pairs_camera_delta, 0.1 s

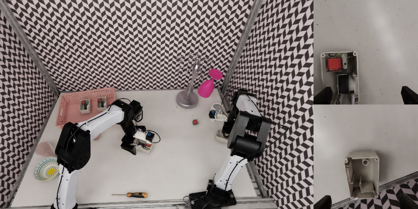R 371 131 915, 1 64 76, 42 -69 58, 88. L -90 204 867, 31 79 53, -39 61 -69, 88. Camera 874, 0 -65 -76

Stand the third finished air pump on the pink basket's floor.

R: position x=+0 y=+12 z=+11 rotation rx=-0.4 ry=-1.4 rz=-2.1 grip=+1 | L: position x=+14 y=-16 z=+28 rotation rx=+7.1 ry=+1.7 rz=-2.0 grip=+1
